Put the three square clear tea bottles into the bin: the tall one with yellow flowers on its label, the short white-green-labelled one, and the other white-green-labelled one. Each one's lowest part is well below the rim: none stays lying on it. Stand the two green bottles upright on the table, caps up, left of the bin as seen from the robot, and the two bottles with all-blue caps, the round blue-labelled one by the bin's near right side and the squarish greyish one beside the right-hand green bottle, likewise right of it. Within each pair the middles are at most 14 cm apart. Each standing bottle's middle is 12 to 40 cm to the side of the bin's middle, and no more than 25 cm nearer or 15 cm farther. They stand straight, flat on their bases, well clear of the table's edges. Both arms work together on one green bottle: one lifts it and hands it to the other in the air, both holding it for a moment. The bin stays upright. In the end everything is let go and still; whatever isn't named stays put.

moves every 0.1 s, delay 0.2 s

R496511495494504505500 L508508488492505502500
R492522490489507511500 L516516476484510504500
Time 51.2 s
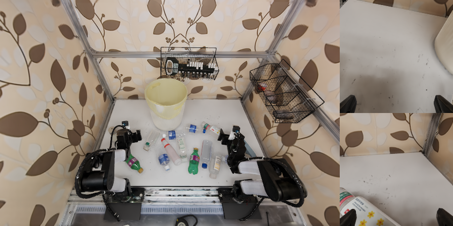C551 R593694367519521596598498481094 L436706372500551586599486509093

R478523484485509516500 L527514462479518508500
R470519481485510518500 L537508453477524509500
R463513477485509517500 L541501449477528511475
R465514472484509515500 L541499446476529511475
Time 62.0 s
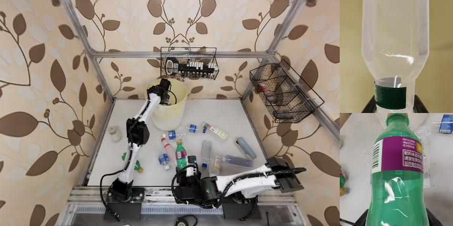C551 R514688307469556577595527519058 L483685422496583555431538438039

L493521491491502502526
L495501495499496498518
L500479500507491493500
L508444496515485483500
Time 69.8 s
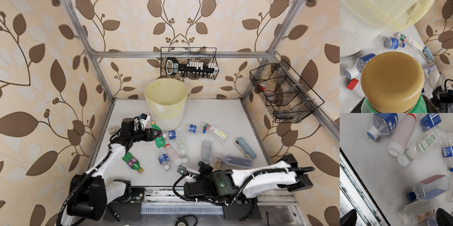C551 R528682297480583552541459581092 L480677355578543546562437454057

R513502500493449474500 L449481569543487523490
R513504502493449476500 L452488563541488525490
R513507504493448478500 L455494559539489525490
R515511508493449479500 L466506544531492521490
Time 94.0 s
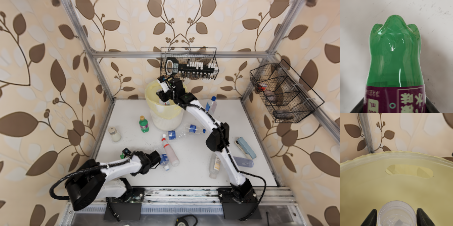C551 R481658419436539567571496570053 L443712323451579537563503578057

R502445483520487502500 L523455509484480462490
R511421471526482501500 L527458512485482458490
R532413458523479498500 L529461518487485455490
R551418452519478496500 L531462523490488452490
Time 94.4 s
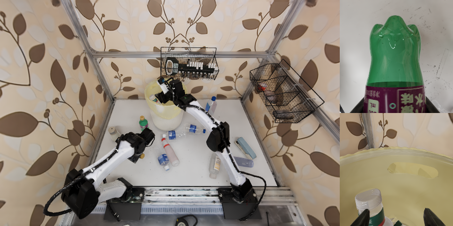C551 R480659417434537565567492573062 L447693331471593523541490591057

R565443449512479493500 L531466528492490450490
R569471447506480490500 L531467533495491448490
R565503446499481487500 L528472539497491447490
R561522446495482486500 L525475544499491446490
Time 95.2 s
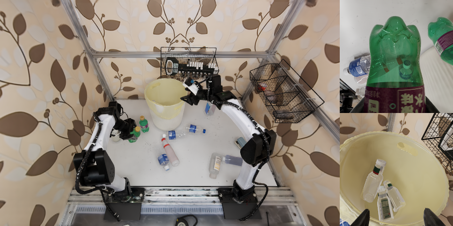C551 R520645395424544548543477587062 L449680354548587514491489599057

R535564472491486493500 L510528513497493473490
R530567474491486494500 L510522506498496483490
R526569477492486496520 L510505506501498490490
R523575480491487497520 L509495506503499492490
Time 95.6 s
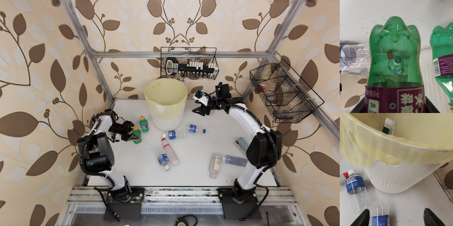C551 R536666389427557537535484592062 L448693360569570515477502597057

R521578481489489498511 L508492506502499492490
R519574482489491499500 L509492505501499492490
R513553484492493501500 L509492504501499492490
R508537486494494503500 L509492504501499492490
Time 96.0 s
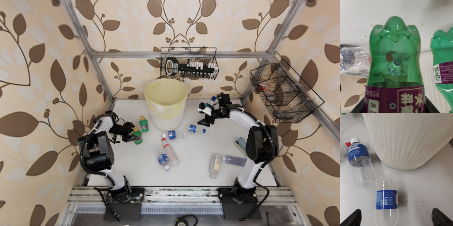C551 R546690385428565525528493596082 L449695360570570516477501597057

R502517489497495504500 L508493503501499493490
R498506490498496505500 L506495502500499494490
R496501490498496505500 L504496501500499496490
R495501489498496504500 L502498501
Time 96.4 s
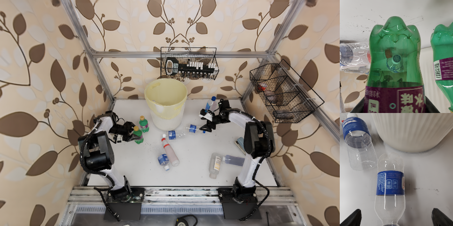C551 R551702384429568520526498597082 L450693361573566517476501597057

R495501489497496504500
R496501489497497504500
R496501490497497504500
R498502491497498502500
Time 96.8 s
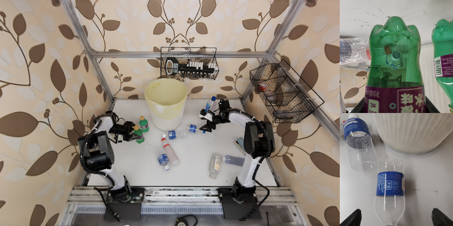C551 R550702384428567520524497597082 L451692361575564518476502597057

R499501495
R500501497
R500501498
hold
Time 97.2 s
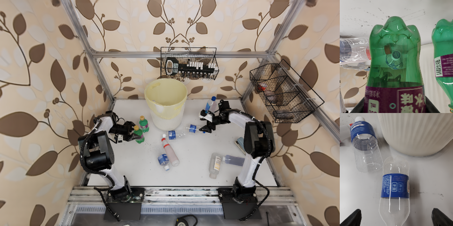C551 R549702382426565518522499597082 L451692361575564518476502597057

hold
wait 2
R499506506502502500505 L499505501501500501490
R498511511504503500505 L498509503502500501490
R494524512504504500500 L497518503
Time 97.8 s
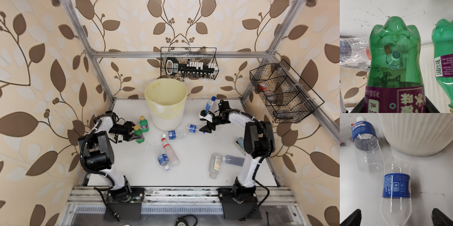C551 R549702381426565517522500598083 L451692361575564518476501597057

R492534514504505500500 L497525501
R491537511503504500500 L498524499
R490534508502502499500 L498520499
R491524507503501499500 L498513500501500501490
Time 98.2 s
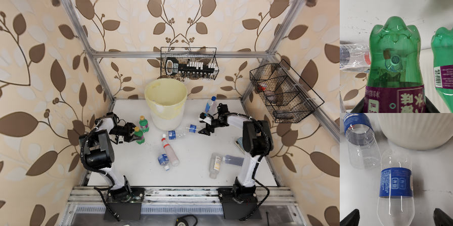C551 R549711381426564518525502597086 L451698362575564518476502597057

R493516506502501498500 L498510499
R496508506503501498500 L498507499
R497503507503501498500 L498505498
R498501506502502498500 L498503499
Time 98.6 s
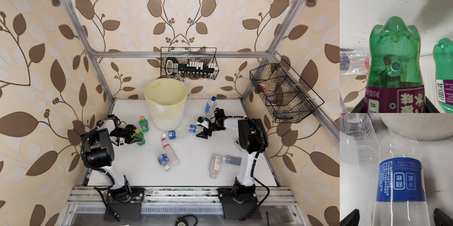C551 R547719381425564517525503597086 L451702361575564518476501597057

R498501506502502498500 L498502499
R498502505 L498502498
R498502505 L498502498
R499501504501501498461 L499502498499500500536
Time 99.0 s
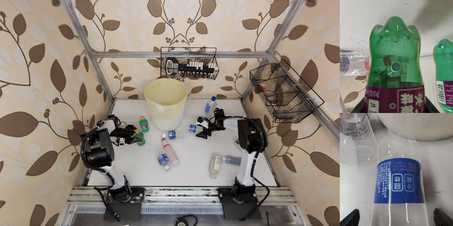C551 R546720381425564518525503597086 L451702361575564518476501597057

R500501503501500499461 L499502499499500500536
R502492497498500498479 L496494492497501500523
R504484492495500496500 L493486485495503499500
R514466493497498488500 L485466483495503499500
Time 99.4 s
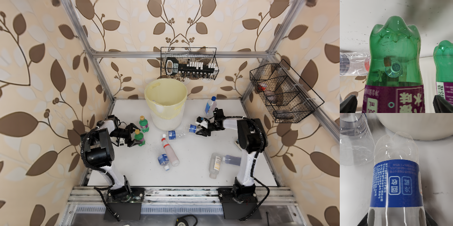C551 R546720382426565519526501597050 L450702361575564518475502597091

R523447495501496480500 L478449485496503500500
R536435501509492470500 L478442489499503501500
R547433502513488462500 L481443488499502501500
R553443501511486457500 L489455489500502501500
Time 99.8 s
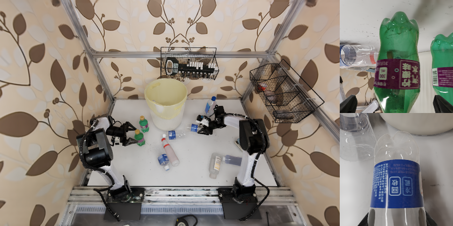C551 R550714382435574517526501597050 L444694360575564517475504597091

R556454498507485453500 L493465492501501502500
R554461500504484452500 L498478493
R550464502502484451500 L500485494
R546471507500483451500 L501488495
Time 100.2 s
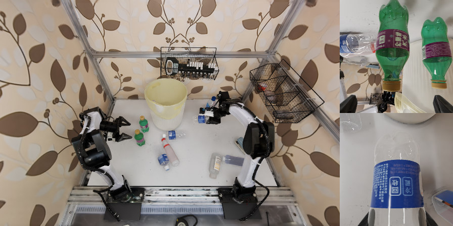C551 R563694389465590526511477597050 L439682360575564517475502597091

R545478509497484450500 L501488496
R543481511496484448500 L500488497502501502500
R541480513497484448500 L500489497502501502500
R535487512496483449500 L500490498502501502500
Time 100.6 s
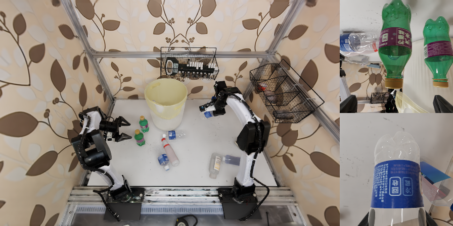C551 R573684397504595530486471594050 L439682359575564516476503597091

R530492513496483450500 L501493498
R523509508495486458500 L501497499
R516521506495488466500
R512525500494492478500
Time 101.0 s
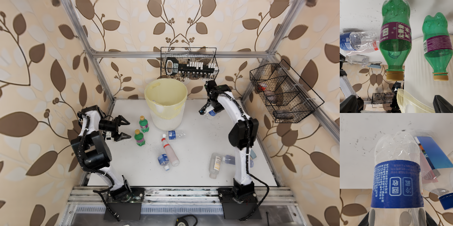C551 R579684402540586532460484590049 L439679358574565517476501597091

R509521497495496487500
R507508499498498493500
R506501499499498495500
R505496500500498496500
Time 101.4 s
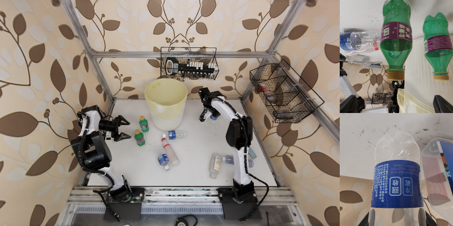C551 R581693401553579531452499588049 L439679358574566517476501597091

R505495499499498496500
R505493498499498496500
R506493498499499496500
R505493498499499496500
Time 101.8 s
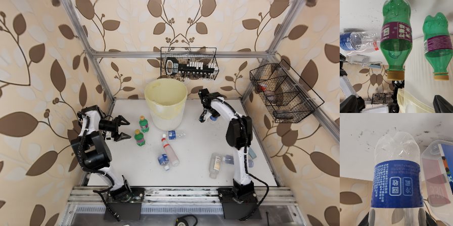C551 R581694402554578531451499587049 L439679358574566517476501597091

R504494498
R503495498
R502496498
R501496498
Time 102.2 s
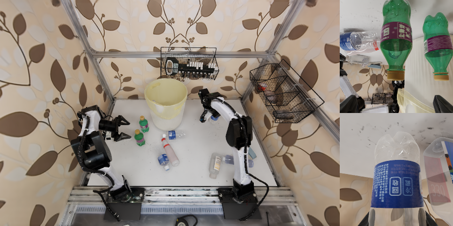C551 R582693402556577531450501587049 L439679358574566517476501597091

R500496499
R500497500
R500496500
R499496501
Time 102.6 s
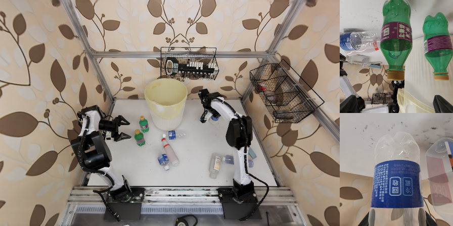C551 R583693401557577530450502587049 L439679358574566517476501597092

R499496501
R499496501
R500497501
R500498501
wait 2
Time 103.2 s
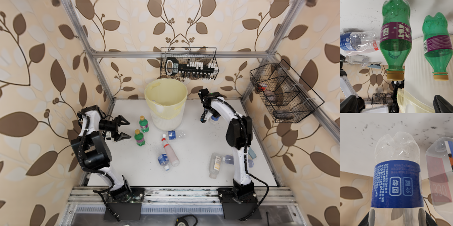C551 R583693401557577531450502587049 L439679358573566517476501597092

hold
R499502503503500500500
R498504505505501499500
R497513504505501498500
R497523502503500497500
R497526499
R497524499501500499500
R498517500501500499500
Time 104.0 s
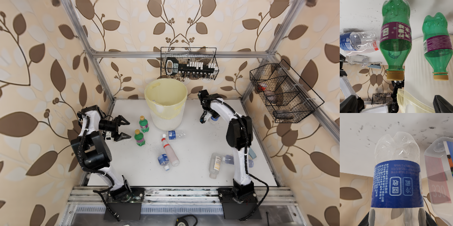C551 R582696401558575533450501587049 L439679358573566517476501597092

R499513500
R499510500
R499508499
R499506499
